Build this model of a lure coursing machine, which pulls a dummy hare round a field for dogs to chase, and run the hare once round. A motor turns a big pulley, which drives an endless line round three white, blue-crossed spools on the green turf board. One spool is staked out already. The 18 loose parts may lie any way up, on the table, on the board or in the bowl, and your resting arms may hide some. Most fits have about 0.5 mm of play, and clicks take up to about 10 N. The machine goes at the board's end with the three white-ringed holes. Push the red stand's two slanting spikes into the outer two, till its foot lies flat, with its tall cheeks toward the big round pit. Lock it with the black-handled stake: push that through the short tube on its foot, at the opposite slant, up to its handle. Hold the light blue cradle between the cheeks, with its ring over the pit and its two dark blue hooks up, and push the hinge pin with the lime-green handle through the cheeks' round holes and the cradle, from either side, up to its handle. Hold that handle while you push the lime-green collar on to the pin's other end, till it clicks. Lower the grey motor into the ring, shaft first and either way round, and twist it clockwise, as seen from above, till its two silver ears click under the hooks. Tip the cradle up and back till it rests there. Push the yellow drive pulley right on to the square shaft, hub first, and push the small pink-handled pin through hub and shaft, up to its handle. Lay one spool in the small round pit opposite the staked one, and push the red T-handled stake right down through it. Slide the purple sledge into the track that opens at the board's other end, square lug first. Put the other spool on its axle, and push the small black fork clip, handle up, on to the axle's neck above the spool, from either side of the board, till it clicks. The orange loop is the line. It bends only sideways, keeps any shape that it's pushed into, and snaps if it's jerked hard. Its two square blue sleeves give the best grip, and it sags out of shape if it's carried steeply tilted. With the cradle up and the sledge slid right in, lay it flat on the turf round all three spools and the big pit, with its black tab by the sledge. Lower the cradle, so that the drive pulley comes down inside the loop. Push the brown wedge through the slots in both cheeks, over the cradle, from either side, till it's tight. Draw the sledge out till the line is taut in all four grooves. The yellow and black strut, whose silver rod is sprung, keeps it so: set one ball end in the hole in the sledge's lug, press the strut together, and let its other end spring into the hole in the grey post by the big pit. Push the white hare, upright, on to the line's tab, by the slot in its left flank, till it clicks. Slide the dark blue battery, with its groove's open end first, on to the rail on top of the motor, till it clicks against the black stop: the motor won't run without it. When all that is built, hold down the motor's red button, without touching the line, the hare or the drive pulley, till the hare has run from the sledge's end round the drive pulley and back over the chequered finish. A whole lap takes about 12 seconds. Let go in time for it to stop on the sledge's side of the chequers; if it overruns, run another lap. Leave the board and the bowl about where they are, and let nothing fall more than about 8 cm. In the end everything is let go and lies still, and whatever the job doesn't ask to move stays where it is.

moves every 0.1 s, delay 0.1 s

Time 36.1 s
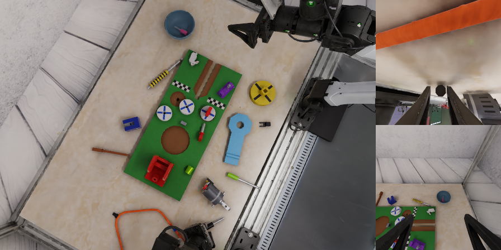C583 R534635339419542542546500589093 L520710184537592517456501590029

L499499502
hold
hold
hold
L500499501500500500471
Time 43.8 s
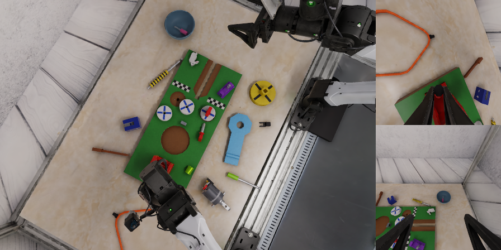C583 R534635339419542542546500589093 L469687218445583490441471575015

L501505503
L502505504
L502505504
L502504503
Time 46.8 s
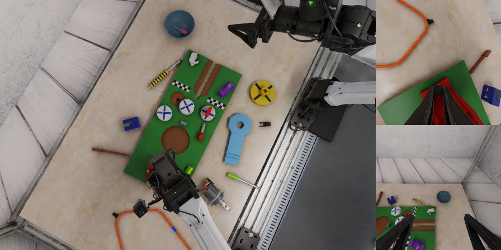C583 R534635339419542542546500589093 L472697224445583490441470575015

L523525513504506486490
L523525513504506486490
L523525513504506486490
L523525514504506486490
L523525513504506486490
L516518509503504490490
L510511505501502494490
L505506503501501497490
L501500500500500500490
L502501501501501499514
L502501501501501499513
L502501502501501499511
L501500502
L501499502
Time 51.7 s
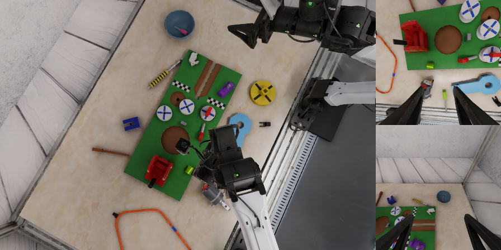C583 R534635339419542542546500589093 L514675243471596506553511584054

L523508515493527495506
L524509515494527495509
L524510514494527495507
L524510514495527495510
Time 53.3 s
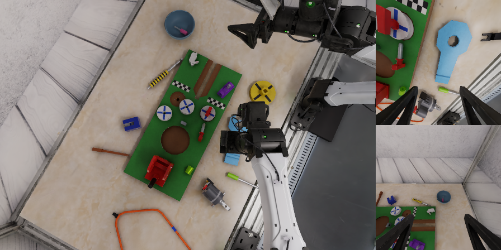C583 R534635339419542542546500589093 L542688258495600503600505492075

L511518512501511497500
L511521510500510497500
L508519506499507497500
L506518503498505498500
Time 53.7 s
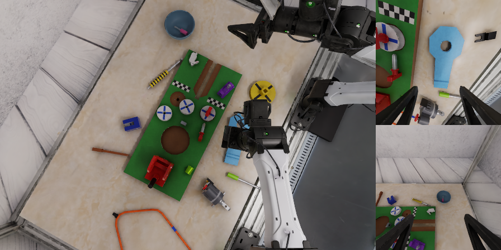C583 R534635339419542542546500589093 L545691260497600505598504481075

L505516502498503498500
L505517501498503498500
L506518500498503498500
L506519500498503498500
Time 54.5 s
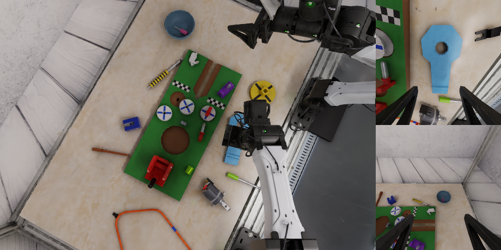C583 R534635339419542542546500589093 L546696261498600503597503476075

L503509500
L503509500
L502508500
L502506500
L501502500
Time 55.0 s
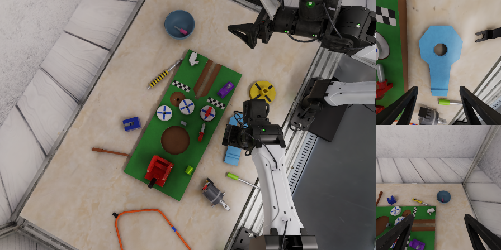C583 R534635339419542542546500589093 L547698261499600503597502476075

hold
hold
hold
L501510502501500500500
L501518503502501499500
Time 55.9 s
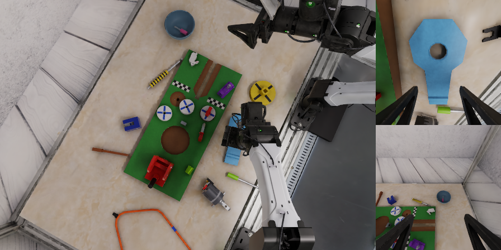C583 R534635339419542542546500589093 L548705261500600502597500475075

L500512503
L500510502
L500510500
L499509500
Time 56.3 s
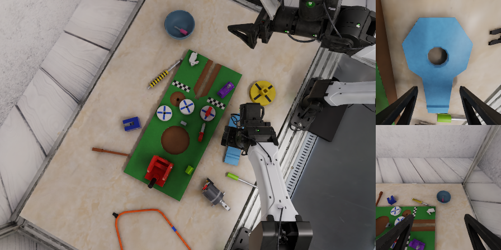C583 R534635339419542542546500589093 L548708261501600503597500475075

L499510500499500500500
L499508501
L499505501
L499502501
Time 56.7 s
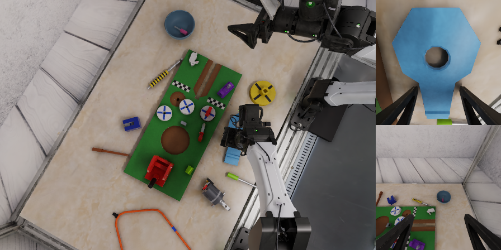C583 R534635339419542542546500589093 L548711261501600502597499475076

L499500502
hold
L499500501501500500460
L499499501501500500460
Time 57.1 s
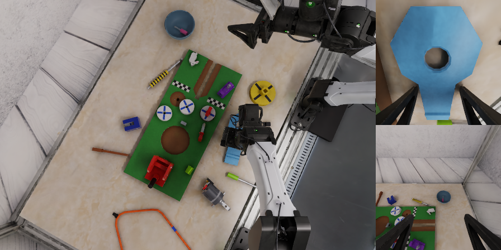C583 R534635339419542542546500589093 L548712261501600502597499475067

L499500501500500500460
L500500500500500500460
L500500500500500500460
L500500500500500500460
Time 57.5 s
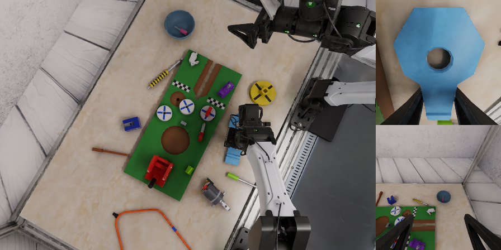C583 R534635339419542542546500589093 L548712261501600502597499475050

L499500500
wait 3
R497500487491498500500 L500487499
R493500474483497501500 L500474498
R490498462476497501500 L498462496503501500490
R487494457472497501500 L496452497508501500490
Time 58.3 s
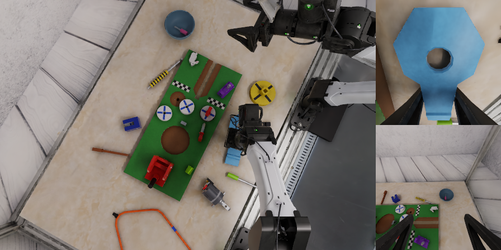C583 R533636335419545537545507589093 L548711260501600500597499474050

R487494457470498500500 L493448490513501501490
R489497457470498498500 L491449483517501501490
R490498456470499496500 L487458474518500501490
R490498456470499495500 L484465475520500502490
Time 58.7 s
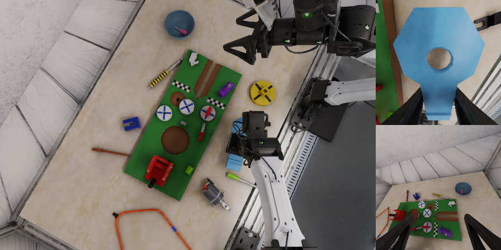C583 R529633322417552521541530586093 L547700254501600508596501472050

R489497456471500493500 L483467479523500503490
R490498456471501492500 L483465482526500503490
R490498455471501490500 L482462486529500505490
R492498455472502489500 L481460488531500506490
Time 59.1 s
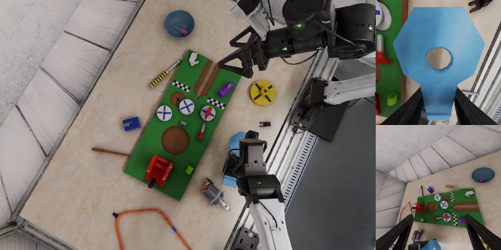C583 R524631308419559505541550577093 L543694242500597524596507473050

R492497455473502487500 L481458492532500507490
R493498455473503486500 L480457494533500508490
R492498455474503485500 L480457498533499509490
R493499455475503483500 L481457501533499510490
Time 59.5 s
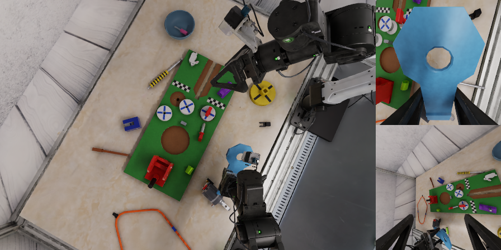C583 R520628294425565489546563562093 L538685234495588548595518476050

R493499456477503483500 L481456507533499511490
R493500458479503483500 L479454511533498512490
R496501464483503485500 L477452517533498513490
R496502470487503487500 L476449520533497514490
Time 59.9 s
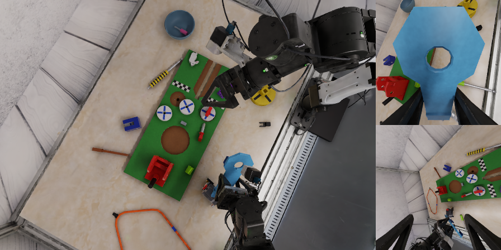C583 R516626280433570475555569547093 L534678232488573568593531482050

R500503482492502490500 L475446525534497515490
R501504490495502493500 L474443528535497516490
R502505496497501495500 L472439532537496517490
R501504497498500496500 L471435534538496518490
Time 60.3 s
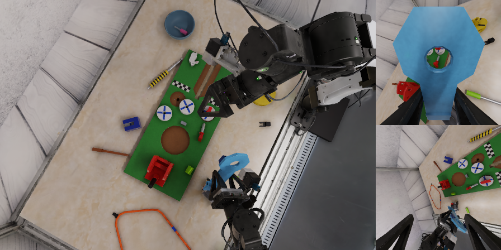C583 R516626275438572471561568541093 L528672236480554582589544492050

R500504497499500497500 L471433535537495518490
R500503497 L471430534537495518490
R499503498 L471431532535495518490
R499502498 L471433529534494517490
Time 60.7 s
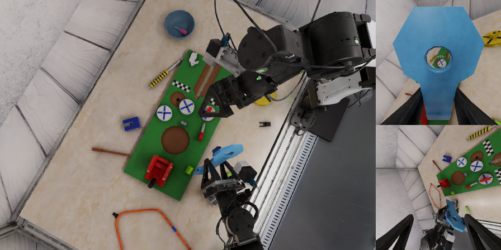C583 R516626274439573470562568539093 L521665246473533591583556504050

L472436527532494517490
L473436526531494516490
L472435526530494516490
L473432525530494515490
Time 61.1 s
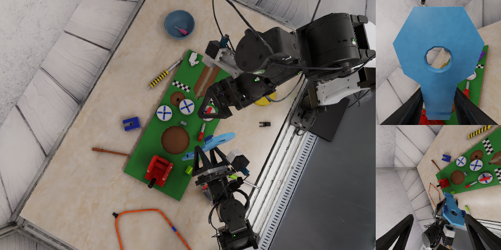C583 R516627274440574470563567540093 L514662256468517593577563515050

L480432516527495513490
L487436507524496511490
L487442506522496510490
L484448509520496509490
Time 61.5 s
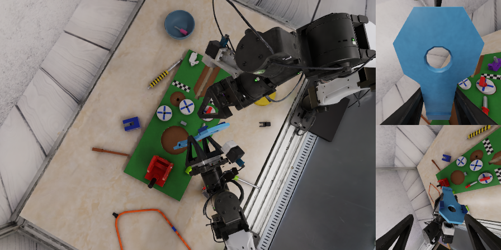C583 R516627274440574470563567540093 L509656262466504594571566524050

L482455511519496508490
L484456508518496507490
L489455503517497507490
L491455502516497506490
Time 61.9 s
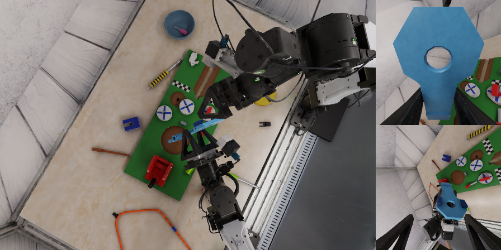C583 R516627274440574470563567540093 L505655267464498593568567528050

L491457502516497506490
L489461504515497506490
L489464504514496505490
L489464503514496505490
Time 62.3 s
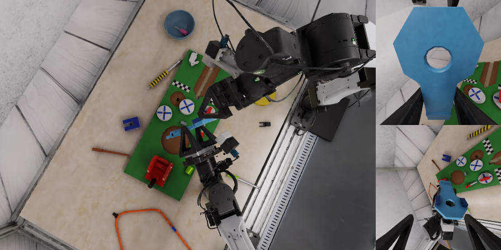C583 R516627274440574470563567540093 L504653269464494593567568530050

L490462501514497505490
L492461499514497505490
L493462497513497504490
L494463496513497504490
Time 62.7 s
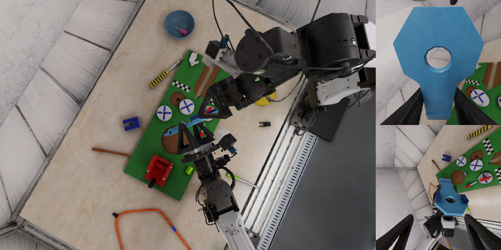C583 R516627274440574470563567540093 L503653271463493593566568532050

L494463496512498504490
L494464496512498504490
L495467496511498504490
L498474496509498503490
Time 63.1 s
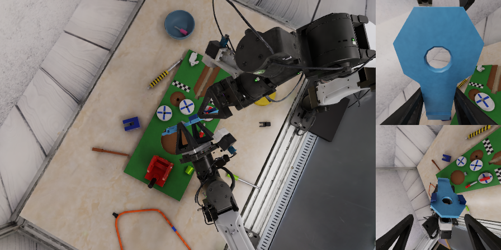C583 R516627274440574470563567540093 L502649271462488592564568535050

L500483496506499501490
L501490497503500501490
L501493498
L501496499
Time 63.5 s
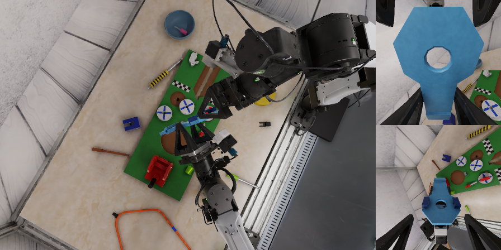C583 R516627274440574470563567540093 L501645270461482590563567540050

L501498499
hold
hold
L500503501
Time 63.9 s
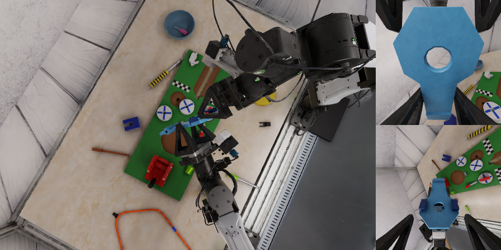C583 R516627274440574470563567540093 L501643270461481590562567541050

L500504501
L500504501
L500504501
L500504501
L500503501
L500504501
L500503501
L500502501
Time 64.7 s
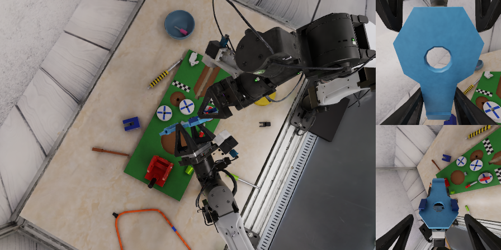C583 R516627274440574470563567540093 L501643270461481590562567541050

L500502500
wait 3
R497503498
R494505497500500501500
R492508495
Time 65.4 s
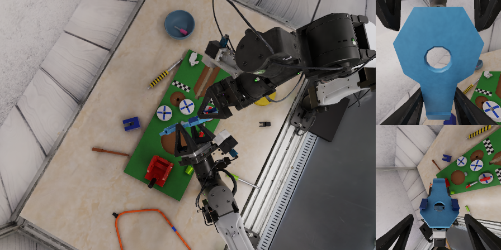C583 R516626274439574470562568540093 L501644270461482590562567540050

R492513494
R492517494
R492519495501500498500
R494515498
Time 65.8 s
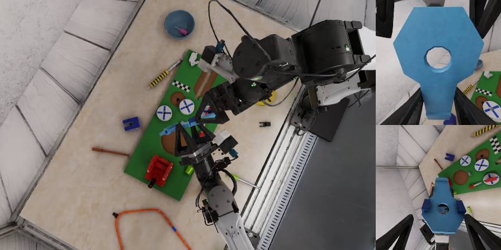C583 R514627271438572469560569540093 L501644270461482590562567540050

R493516497
R493516496 L503498501
R492517496 L503498501
R492519495500501497500 L503497501
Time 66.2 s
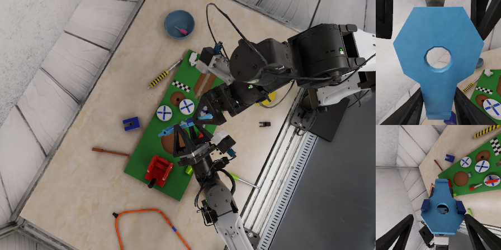C583 R512629271437572470560569541093 L500645269460483590562567540050

R492521495500501496500 L503497501
R492522495500500496500 L504496501
R493520495500500496500 L504496501
R494519495499500496500 L505495501502502501490
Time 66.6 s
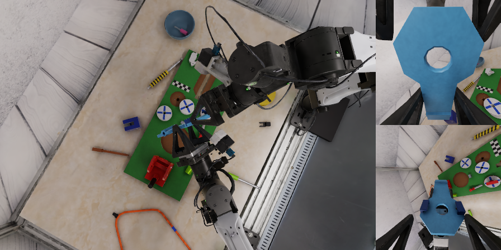C583 R512629271437572471560569541093 L499645269459484590562567541050

R494518495499500496500 L505495501503502501490
R494518495499500496500 L505495501503502501490
R494518495499500496500 L505494501503502501490
R494515495499499497500 L505492501503502501490
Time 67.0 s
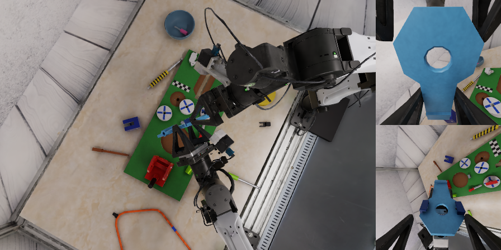C583 R512631272438573472561568541093 L499646269458485590562567540050

R495512494499499497500 L505490500503502501490
R495512494 L504490500503502501490
R495512494 L504490500503502501490
R495512494 L504490500503501501490
R495512494 L504490500503501501490
R495512494 L504490500503501501490
R495512494 L504491500503501501490
R495512494 L504491500503501501490
R495512494 L504491500503501501490
R495512494 L504491500503501501490
R495512494 L504491500503501501490
R495512494 L504491500503501501490
R495512494 L504491500503501501490
R495512494 L504491500503501501490
R495512494 L504491500503501501490
R495512494 L504491500503501501490
R495512494 L504491500503501501490
R496513494499499497500 L504491500503501501490
R497514494499499496500 L504491500503501501490
R502509497499499496500 L504491500503501501490
R506503499499499496500 L504491500503501501490
R511498501499499496500 L503492500
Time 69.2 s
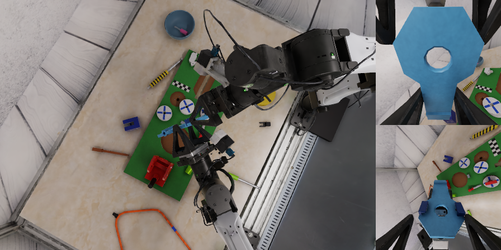C583 R511632271438573471561567541093 L501644270461481590563567540050

R517489505 L488507498496496498490
R519480508 L480520498492492496490
R519476510500500500500 L480526499490492495490
R517482509 L483526500490493496490
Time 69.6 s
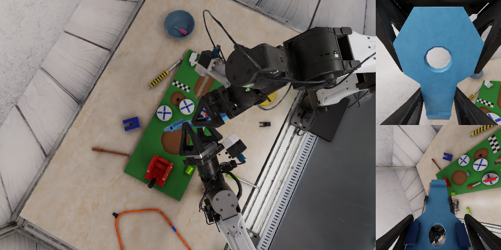C583 R513629271440574470562567541093 L505638270467473590563565543050

R514491508 L488524502491495496490
R512497507 L493521502492497497490
R511497506 L497517503494499498490
R509496506 L499513503495500499490
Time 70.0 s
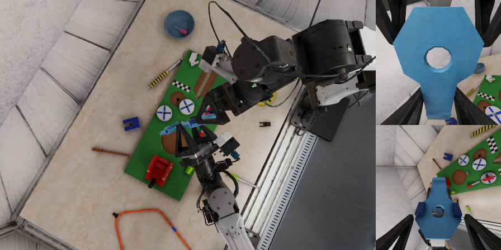C583 R515627271440574470562567541093 L502641269461478590562566543050

R508496506 L500509502497500500490
R508495505 L500506501
R506494503 L500503501
R505493501
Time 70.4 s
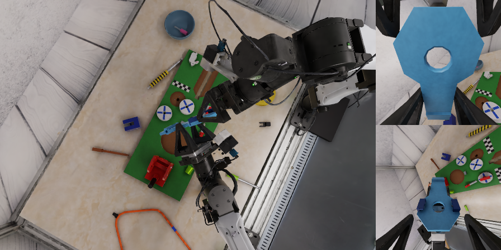C583 R516628272441575470563566541093 L501643270461481590563566541050

R504493501
R502496501
hold
R499502500
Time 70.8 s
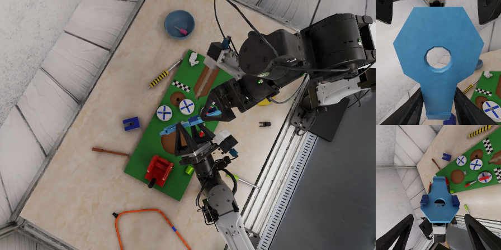C583 R517626273440574470562567541093 L501644270461482590562567541050

R498502499
R498502499
R498502499
R498502499
R498502499
R498502499
R498502499
R498502500
R498502500
R498502500
R499502500
R499502500
R499502500
R495505499500501500500
R492507498499501501500
R490510497
R490514496
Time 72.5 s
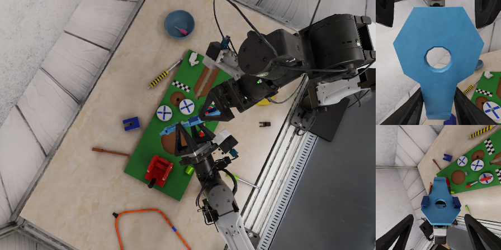C583 R516626273440574470562567541093 L501644270461481590562567541050

R490513496
R490512495
R493509495
R493509495
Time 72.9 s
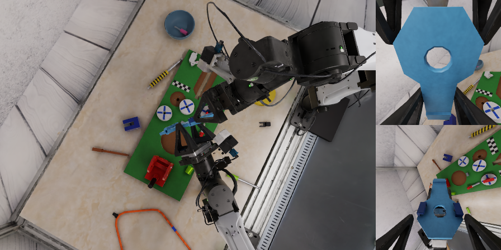C583 R513629272439573470562568540093 L501644270461481590562567541050

R494510496
R494511496
R494512495
R495512495500501498500
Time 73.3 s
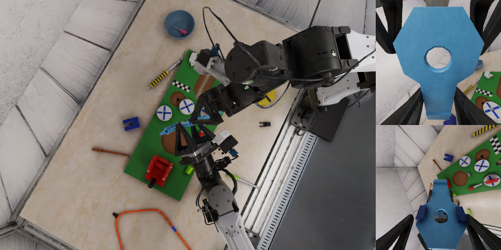C583 R512631271439573469561568540093 L501644270461481590562567541050

R495512495
R497510497
R498509499
R499507500
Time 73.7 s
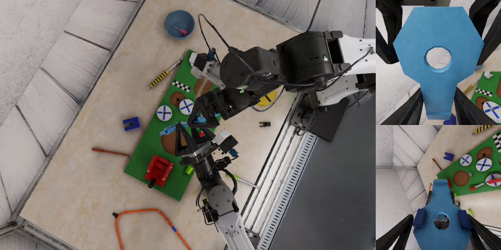C583 R510633270439573469561568540093 L501644270461481590562567541050

R500506500
R500506500
R500506500
R500505500
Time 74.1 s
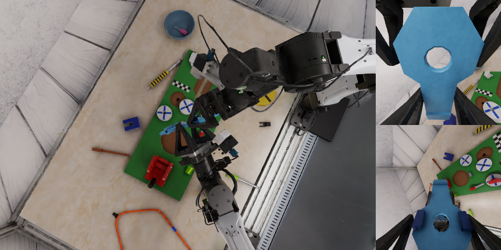C583 R510634270439573469562568540093 L501644270461481590562567541050

R500503500
hold
hold
R501499500500500500460
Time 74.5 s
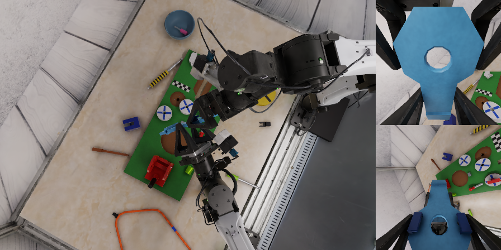C583 R510635270440574470563567540093 L501644270461481590562567541050

R501499500500500500460
R501499500500500500460
R501499500500500500460
R501499500500500500460
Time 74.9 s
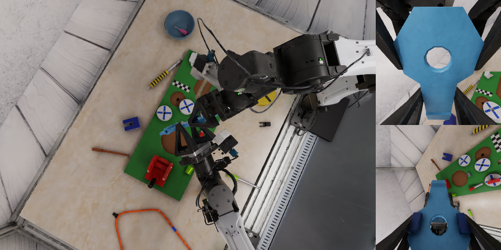C583 R510635270440574470563567540082 L501644270461481590562567541050

hold
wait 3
L500501500500500500514
L500501500500500500513
L500501500500500500512
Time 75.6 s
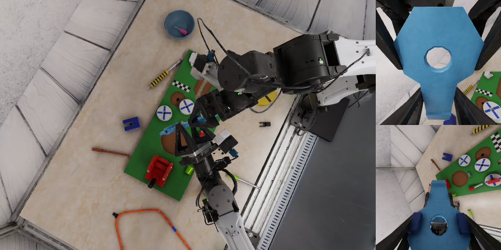C583 R510635270440574470563567540082 L501643270461481590562567541056

L500503500
R499498500 L500504501
R499498500 L500504501
R499498500 L500504501
R499498500 L500504501
R499498500 L500504501
R499498500 L500504501
R499498500 L500504500
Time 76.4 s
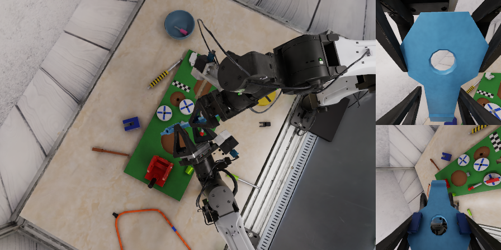C583 R511635270441575470564566540082 L501643270461480590562566542062

R499498500 L500503500
R499498500 L500502500
R499498500
R499498500
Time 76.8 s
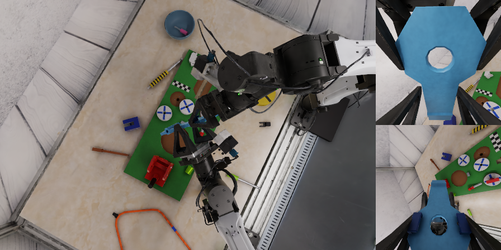C583 R511635270440575470563566540082 L501644270461481590562567541062

hold
L503500494
L505501489
L507500485
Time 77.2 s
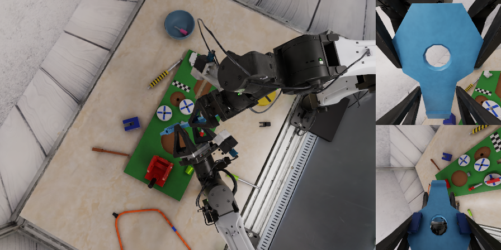C583 R510635270440574470563567540082 L501644270461482590562567541062

L506491487503501501500
R498498500 L506488488504501501500
R499498500 L505488490504501501500
L506488489504501501500
